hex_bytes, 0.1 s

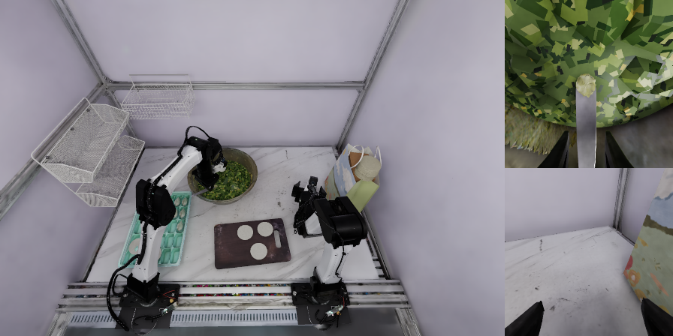R 263 793 546, 32 19 93, 95 -2 -32, 93. L -194 767 524, -4 100 -3, 76 1 -65, 29. Camera 876, 0 77 64, 100 0 0

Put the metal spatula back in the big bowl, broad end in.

8008008008008008000007FF8028078028087F780F
